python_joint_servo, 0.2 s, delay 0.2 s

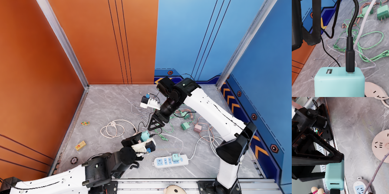R joints 40 112 120 -88 -44 -21, 222 33 266, -34 62 -71, 79 -22 -57, 54. L joints -70 45 33 -14 -36 28, 184 79 213, 80 -48 -36, -59 -48 -66, 39. Camera -56 58 793, 65 0 -76, 0 -100 0
right.servo_j([0.694, 1.953, 2.090, -1.538, -0.770, -0.364])
right.gripper.move(0.054)
left.servo_j([-1.224, 0.790, 0.568, -0.244, -0.621, 0.490])
left.gripper.move(0.039)

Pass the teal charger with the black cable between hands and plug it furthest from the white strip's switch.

right.servo_j([0.747, 1.888, 1.934, -1.396, -0.759, -0.295])
right.gripper.move(0.055)
left.gripper.move(0.000)
